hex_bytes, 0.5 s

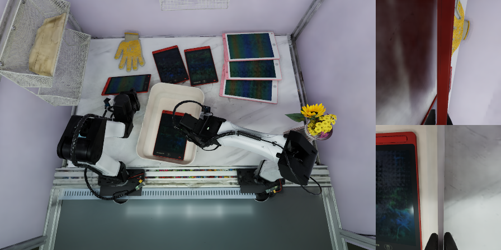R 34 829 214, -11 97 22, 97 15 -17, 5. L -272 850 439, -2 41 91, -8 -91 41, 5. Camera 911, -1 95 30, 100 1 0

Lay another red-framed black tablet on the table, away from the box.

800800800800800800FE98007C281D7FE80B801FFF
